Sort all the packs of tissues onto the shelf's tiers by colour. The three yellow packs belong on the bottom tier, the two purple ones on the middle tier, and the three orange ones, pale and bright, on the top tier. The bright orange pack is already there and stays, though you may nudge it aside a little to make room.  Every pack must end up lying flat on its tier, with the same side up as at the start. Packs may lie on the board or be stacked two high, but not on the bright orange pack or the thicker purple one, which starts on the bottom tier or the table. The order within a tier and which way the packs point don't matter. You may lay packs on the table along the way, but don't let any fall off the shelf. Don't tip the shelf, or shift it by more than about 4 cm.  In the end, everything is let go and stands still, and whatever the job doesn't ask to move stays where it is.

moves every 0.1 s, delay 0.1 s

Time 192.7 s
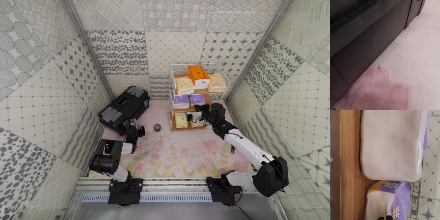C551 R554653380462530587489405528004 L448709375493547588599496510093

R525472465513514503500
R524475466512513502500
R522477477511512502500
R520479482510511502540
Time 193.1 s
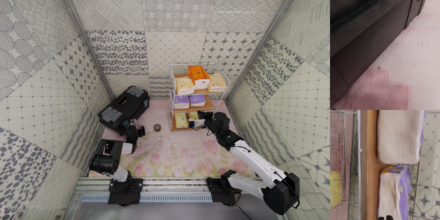C551 R557652368467527591491404525004 L448709375493547588599496510093

R518481484510510502540
R516482482510508502540
R516478484510508503540
R516477487510508503540
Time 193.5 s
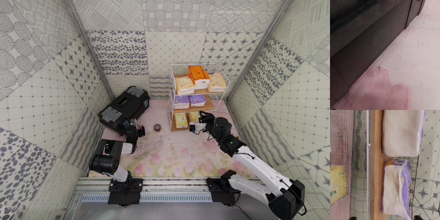C551 R558652362471525592491403524062 L448709375493547588599496510093

R515478490510507503521
R514481491509507503506
R514481491509507503500
R513480490510507504500
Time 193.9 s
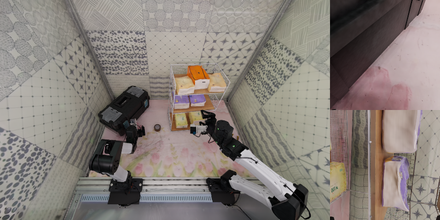C551 R559652359472524593492403523092 L448709375493547588599496510093

R514479492510507504500
R514479495509506504500
R513478498509506504500
R512479499509505503500
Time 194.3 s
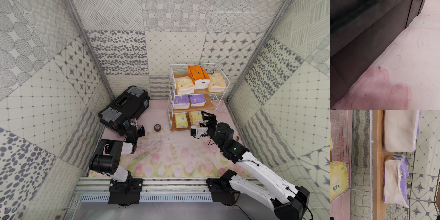C551 R559652357473523593492403522092 L448709375493547588599496510093

R512479500509505503500
R512479499509505503500
R510480500508505503500
R507483501507503503500
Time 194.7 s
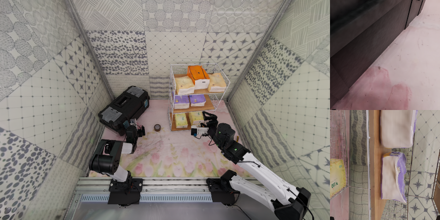C551 R561650356475521595494402520092 L448709375493547588599496510093

R504489502505502501500
R501495502
R500498501
hold
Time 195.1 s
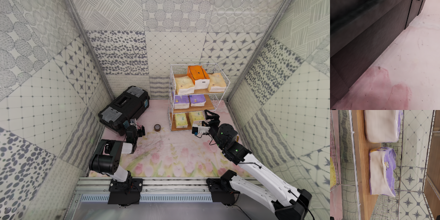C551 R562646356476515596496401515092 L448709375493547588599496510093

hold
hold
hold
hold
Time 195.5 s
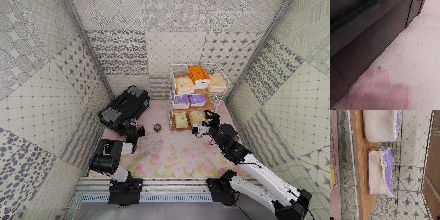C551 R562646357477515596496401514092 L448709375493547588599496510093

hold
hold
hold
hold
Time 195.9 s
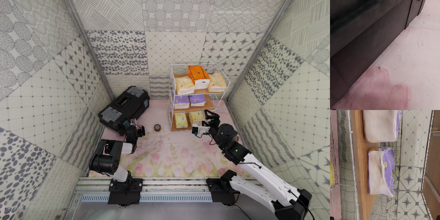C551 R562646357477515596496401514092 L448709375493547588599496510093

hold
hold
hold
hold
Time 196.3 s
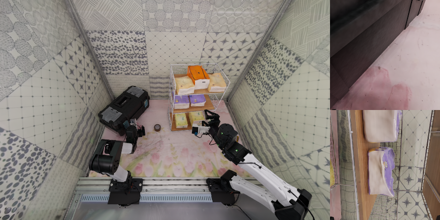C551 R562646357477515596496401514092 L448709375493547588599496510093

hold
hold
hold
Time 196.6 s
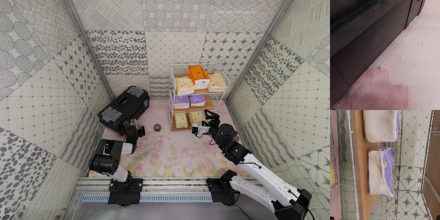C551 R562646357477515596496401514092 L448709375493547588599496510093

hold
hold
hold
hold
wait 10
done
